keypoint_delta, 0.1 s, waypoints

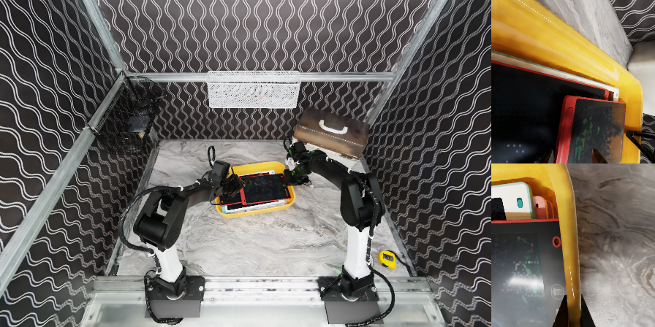R 201 824 536, -18 97 18, 98 16 14, 8. L -22 813 512, 54 71 45, 67 -68 28, 40. Camera 882, 0 78 62, 100 0 0

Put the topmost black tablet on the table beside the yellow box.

R498505497505502490489500487 L496486501512466510537468521
